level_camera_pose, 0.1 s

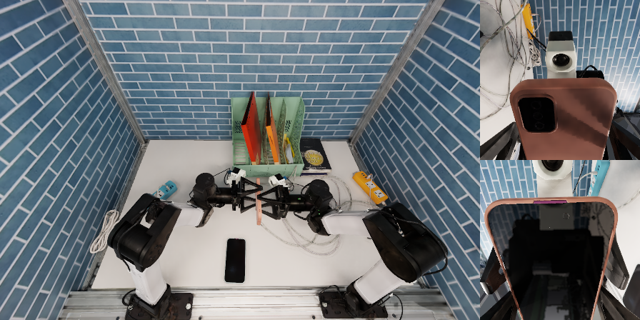R 73 613 325, -100 1 0, 1 100 -2, 74. L 65 614 353, 100 0 1, 0 -100 1, 89. Camera 801, 1 77 64, 100 -1 0
R518653331400501500501600498074 L516653338600500501500400501089

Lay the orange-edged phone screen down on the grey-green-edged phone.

R518653331400501500501600498032 L516653339600500503500400502049
